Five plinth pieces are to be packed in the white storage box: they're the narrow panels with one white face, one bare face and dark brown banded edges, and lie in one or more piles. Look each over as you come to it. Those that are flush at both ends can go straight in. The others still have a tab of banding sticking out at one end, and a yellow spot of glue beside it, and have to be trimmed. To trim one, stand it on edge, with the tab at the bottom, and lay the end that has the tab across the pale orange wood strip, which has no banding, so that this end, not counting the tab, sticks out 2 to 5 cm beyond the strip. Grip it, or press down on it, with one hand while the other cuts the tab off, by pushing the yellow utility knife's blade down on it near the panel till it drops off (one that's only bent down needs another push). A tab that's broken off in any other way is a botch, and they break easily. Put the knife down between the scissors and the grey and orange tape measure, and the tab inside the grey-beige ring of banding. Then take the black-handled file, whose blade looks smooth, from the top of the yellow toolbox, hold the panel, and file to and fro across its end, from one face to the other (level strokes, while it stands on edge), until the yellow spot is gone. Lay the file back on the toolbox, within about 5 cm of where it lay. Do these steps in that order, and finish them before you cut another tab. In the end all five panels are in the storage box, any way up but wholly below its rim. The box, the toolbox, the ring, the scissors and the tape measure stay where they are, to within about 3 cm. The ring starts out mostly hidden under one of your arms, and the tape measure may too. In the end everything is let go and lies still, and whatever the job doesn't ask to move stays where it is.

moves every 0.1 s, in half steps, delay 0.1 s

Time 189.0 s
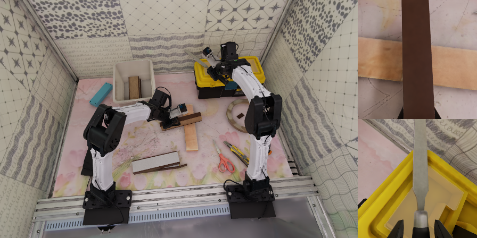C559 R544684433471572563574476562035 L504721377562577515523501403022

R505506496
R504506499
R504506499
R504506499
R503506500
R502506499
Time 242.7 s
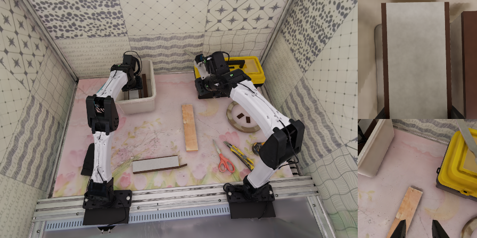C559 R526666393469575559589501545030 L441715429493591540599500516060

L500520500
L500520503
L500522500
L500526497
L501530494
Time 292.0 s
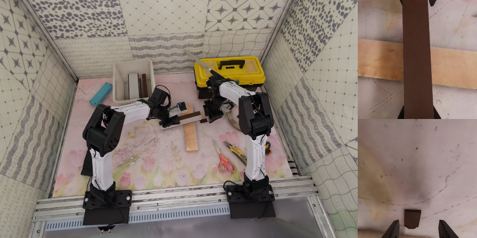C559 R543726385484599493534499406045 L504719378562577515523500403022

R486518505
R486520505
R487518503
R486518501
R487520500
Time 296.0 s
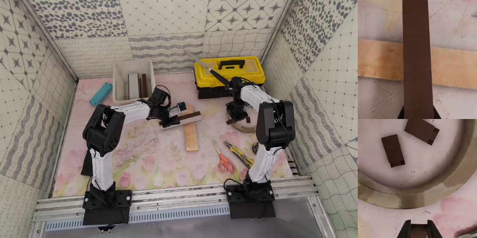C559 R578717380512599504538499407020 L504719378562577515523500403022

R561478549511490484490
R560484554506488482490
R563484558505490484490
R572484560505490481490
R575482558504490479490
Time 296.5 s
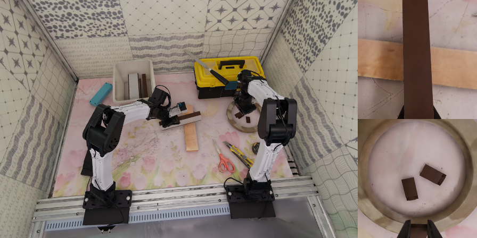C559 R589715391519598509541501409020 L504719378562577515523500403022

R559486543504490482490
R553498535502490480490
R549510530504490479490
R538510526504492482490
R531518527505492481490
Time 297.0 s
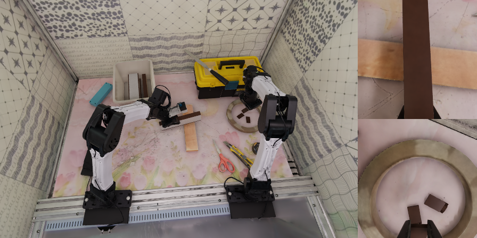C559 R598716397527596509544496410020 L504719378562577515523500403022

R524518527510492480490
R518516526509492483490
R514522517508494484490
R509524515505494486490
R507524512506494488490
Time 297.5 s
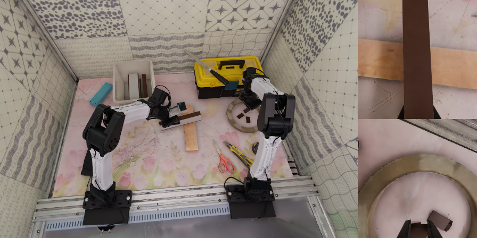C559 R600719399533594512546496411020 L504719378562577515523500403022

R504518512504494489490
R503516510505496491490
R503516510504496492490
R503518508504496492490
R504518505502496493490
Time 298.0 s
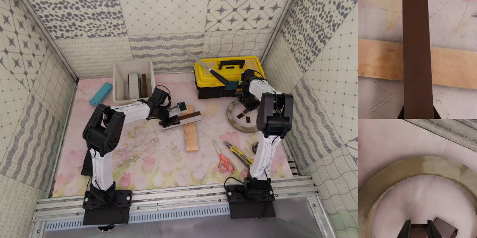C559 R601723400535593514546496412020 L504719378562577515523500403022

R504516505502496493490
R502510506502496493490
R504506505502496493490
R502506503502496493490
R502504503502496493490
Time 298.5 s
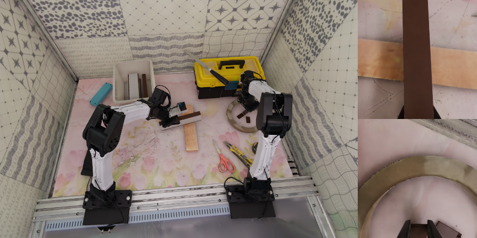C559 R601724401535593514546496412020 L504719378562577515523500403022

R502504503501496494490
R502502503
R502500503
hold
hold
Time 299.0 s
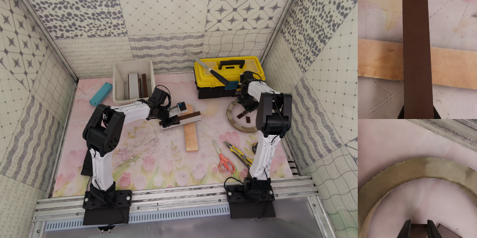C559 R601725401537592515548495412020 L504719378562577515523500403022

hold
hold
R500500500500500500517
R500500500500500500517
R500500500501500502515
hold
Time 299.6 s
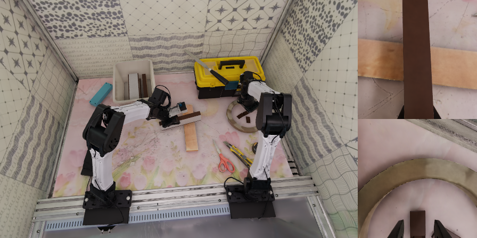C559 R601725401537592515548495412035 L504719378562577515523500403022

hold
hold
R500480500
R500464497
R495426496502498499500
R489386496505494496500
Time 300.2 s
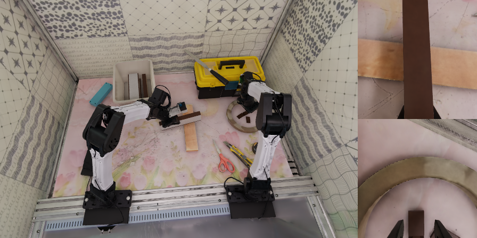C559 R601725400537592513548493413035 L504719378562577515523500403022

R469358506509482493500
R453348511513472490500
R437366516509462488500
R430388517502456486500
R432398517499452486500
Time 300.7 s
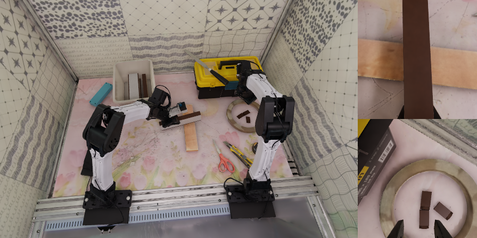C559 R591703404537589525563495423035 L504719378562577515523500403022

R438398515498450484500
R453394514499450486500
R461388512499450486500
R467388516500448487500
R466390519500446490500
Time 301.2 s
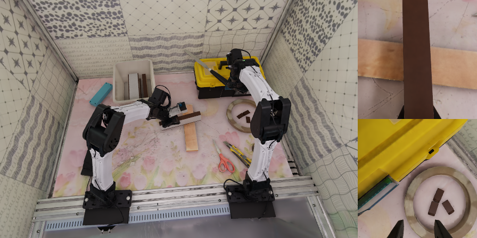C559 R579687410534586537584489446035 L504719378562577515523500403022

R458404525501444492500
R447422533501444494500
R434458542498442494500
R423486550496442495500
R442504533496456498500
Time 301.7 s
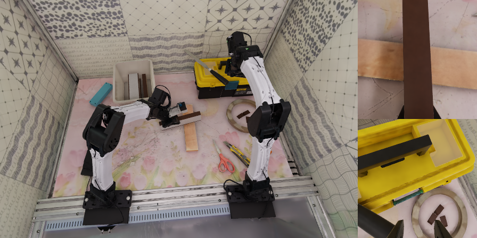C559 R571671418525583550596486476035 L504719378562577515523500403022

R439506530500456500500
R436500532504454502500
R427498539510448503500
R420500540511444501500
R424500542512442503500
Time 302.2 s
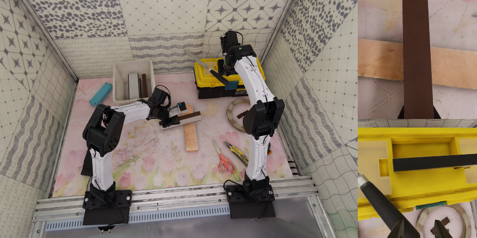C559 R560673423513583555599483503035 L504719378562577515523500403022

R431502541514440502500
R439502542514440502500
R445506540514444502500
R457498536514456505500
R462500532512458503500
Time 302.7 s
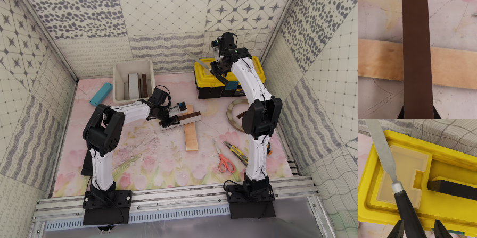C559 R551676427496580559592480533035 L504719378562577515523500403022

R467502529511462504500
R470504526511462504500
R477502523508470504500
R480500523510468503500
R479498522510466503500
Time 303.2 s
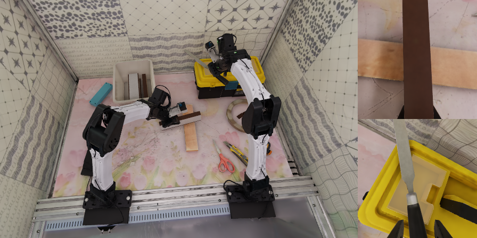C559 R547678430486579559584478550035 L504719378562577515523500403022

R480492520511468504500
R483490521509474505500
R485488519509478505500
R486488518508484507500
R489482516509488508500
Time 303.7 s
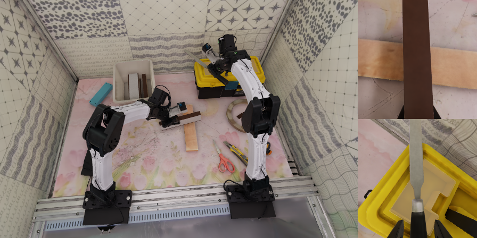C559 R545680431479579557576476561035 L504719378562577515523500403022

R492476516509492508500
R494474515509494508500
R494476515509496508500
R494480512506496508500
R496488508505498506500
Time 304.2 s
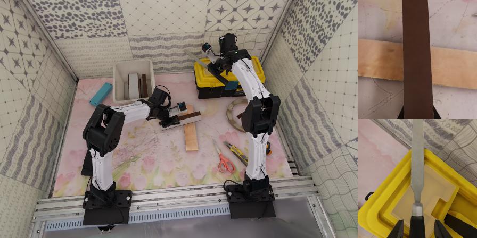C559 R545678432476577559574476562035 L504719378562577515523500403022

R496494505
hold
hold
R500504497
R502506496
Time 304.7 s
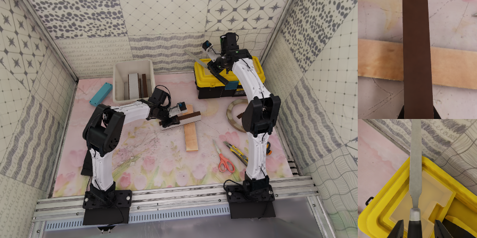C559 R544676433474575560574476562035 L504719378562577515523500403022

R502506496
R502506496
hold
hold
R502496499
R502494499
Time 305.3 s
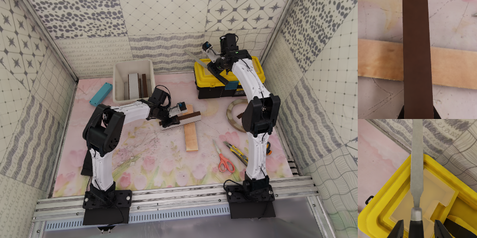C559 R544678433474576560574476563035 L504719378562577515523500403022

R502494499
R502494499
R502494499
R502494499
R502494499
R502494499
R500494500
R504500499
R507506499500502500500
R508516501
R510516503
R508510504503504500500
R506502505506504501500
R504496505508502501500
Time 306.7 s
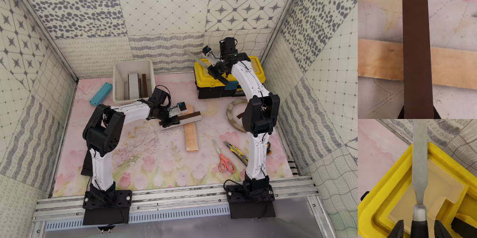C559 R545684432475578557575478563035 L504719378562577515523500403022

R501494504508502501500
R501494504507502502500
R501498504
R500502503
hold
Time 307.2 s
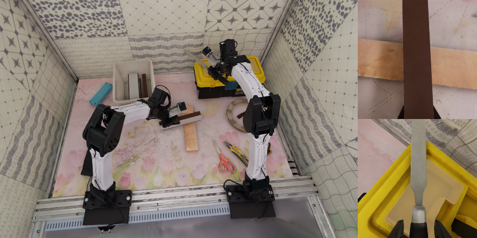C559 R545684433475576560575476562035 L504719378562577515523500403022

hold
hold
hold
hold
hold
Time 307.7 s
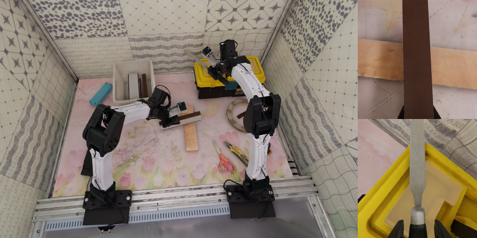C559 R545684433475576561575476561035 L504719378562577515523500403022

R502502499497500500465
R502502499499500498465
R502502499499500498483
R502502499499500498483
R502502499499500498483
R502496499
R500490497
R500476497500500500490
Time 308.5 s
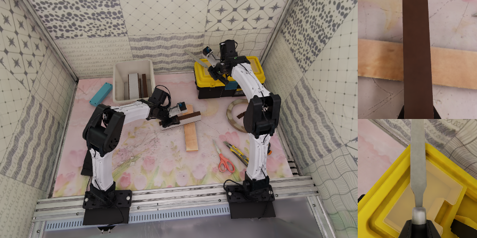C559 R546684433475576560576476561018 L504719378562577515523500403022

R500462497
R498446494505498504490
R497436490509498505490
R506436472512498509490
R516424455517498512490
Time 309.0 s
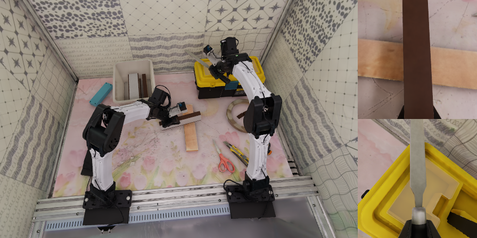C559 R546681430476577559575477561018 L504719378562577515523500403022

R530426441521498514490
R537430443527498515490
R532442460527498515490
R530460464524496512490
R531470465523494510490
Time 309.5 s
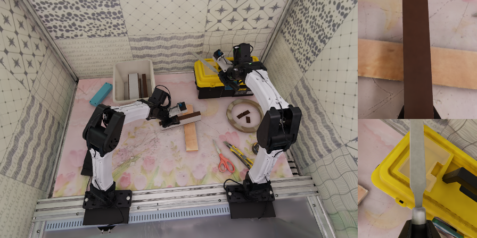C559 R556675415474574562578478558018 L504719378562577515523500403022

R537480456522492508490
R525472473522492506490
R523468474523490507490
R522472470523490507490
R532484453522490508490
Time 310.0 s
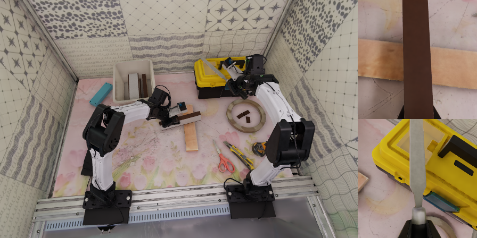C559 R564677404472571565579479557018 L504719378562577515523500403022

R524480469519492505490
R510482467519492511490
R498490461516490518490
R496504450513490520490
R488506446510494525490
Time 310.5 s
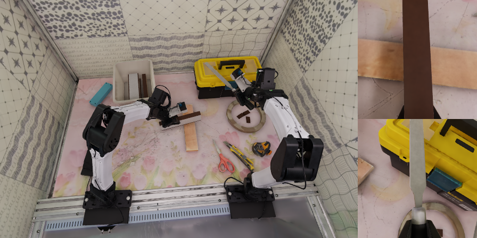C559 R570681391469569565581483556018 L504719378562577515523500403022

R474504447509494531490
R463506445507494535490
R460508442505496539490
R460508442504496540490
R461506444502496542490
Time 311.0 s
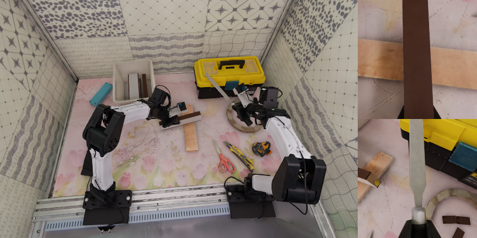C559 R567688376458565563583500555018 L504719378562577515523500403022

R460510445499498541490
R458514446498498542490
R459514451495496539490
R459518454491498540490
R456524456486500541490
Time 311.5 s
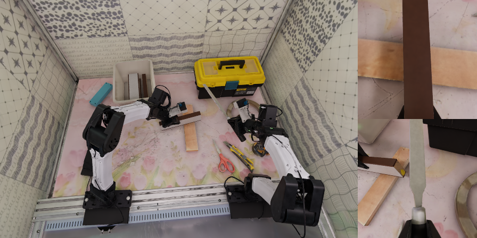C559 R561696363447560559583522552018 L504719378562577515523500403022

R461518467489498534490
R459520471484500535490
R456520476481500538490
R451524473476502541490
R450524475473502544490
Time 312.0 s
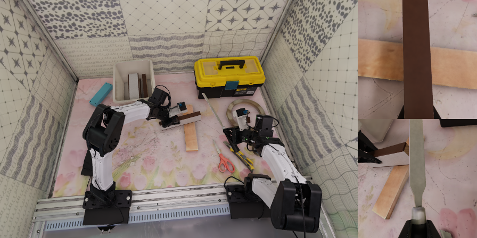C559 R556705355439559553579546541018 L504719378562577515523500403022

R453512488473504547490
R454506500473506549490
R452496517475506550490
R454490528478504550490
R462482527488502540490
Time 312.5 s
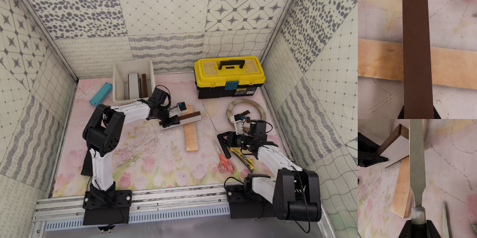C559 R550711353429554545567571521018 L504719378562577515523500403022

R467478526491500537490
R468476525494500535490
R469482522493498533490
R472482517497498528490
R473480514498496527490
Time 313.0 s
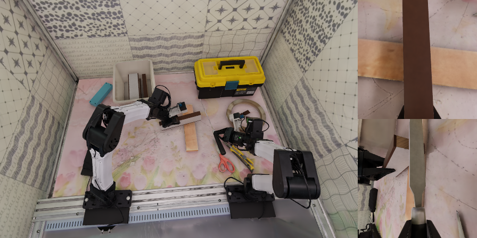C559 R547712358423546544555583508018 L504719378563577515523500403022

R474482512497498528490
R473488514493498531490
R476486508498496524490
R478482507502494522490
R481478505505494519490
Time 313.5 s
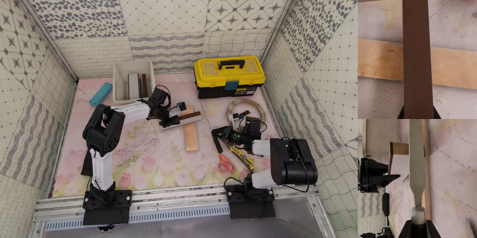C559 R545712360420540544544590500018 L504719378563577515523500403022

R482484504505494516490
R483486498504492512490
R485486497507492509490
R486486495509490508490
R486488495508490507490
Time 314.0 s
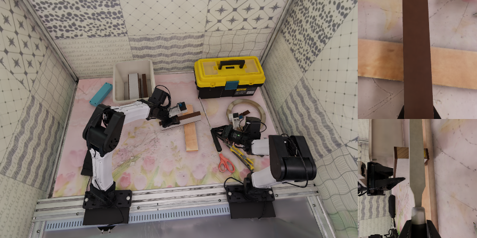C559 R544711361418536545540592499018 L504719378563577515523500403022

R489490496506492505490
R493492498504494502490
R497496500
hold
hold
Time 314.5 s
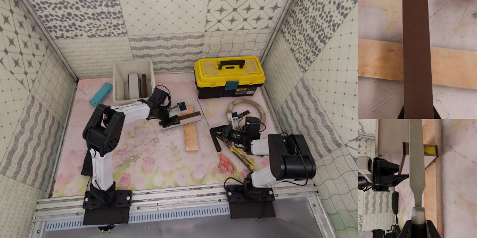C559 R542710360416533542537593502018 L504719378563577515523500403022

hold
hold
R499512508502502499490 L500502500
R497524512502502496490 L500504500
R496532518505504496490 L500504500
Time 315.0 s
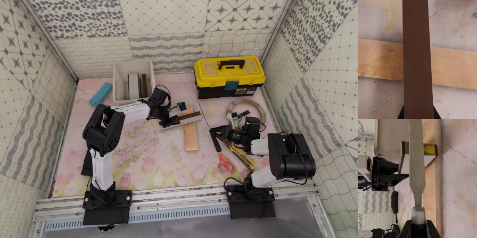C559 R542712360415534541538593502018 L504719378563577515523500403022

R498530524508506494490 L500504500
R501522527511506494490 L500504500
R502516526511508494490
R494508518512508496490 L502504499
R485504509510506497490 L500504500
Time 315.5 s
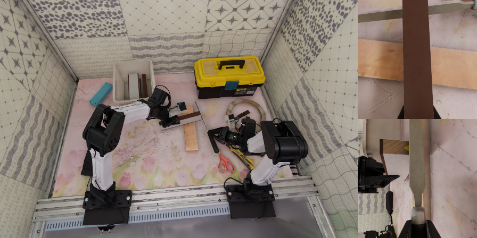C559 R541718362416535542540592503018 L504719378563576515523501403022

R484500505508506497490 L500504500
R483500501504506499490
R483498514
R478496527
R478494540
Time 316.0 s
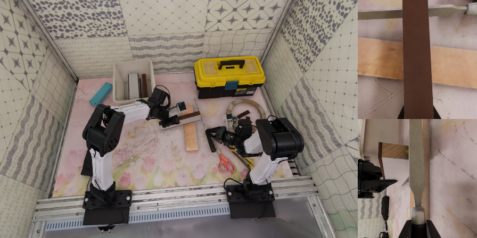C559 R538719364418536545542591504018 L503719378562577515523501403022

R478492550
R492492519
R505496486 L503502498
R512500457 L503502498
R515498445 L503502498
